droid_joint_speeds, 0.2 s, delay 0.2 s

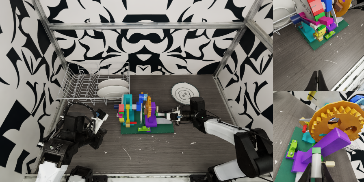R joints 14 85 38 14 -57 -66, 301 -82 157, 23 92 -30, 82 -2 58, 16. L joints -11 38 52 -61 20 16, 172 207 227, 52 -48 -70, -61 -79 9, 0. Camera -125 73 887, 63 -2 -78, -1 -100 1

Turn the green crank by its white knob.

[-0.01, 0.00, 0.00, -0.02, 0.00, -0.01, 1.00, 0.00, 0.00, 0.00, 0.00, 0.00, 0.00, 1.00]
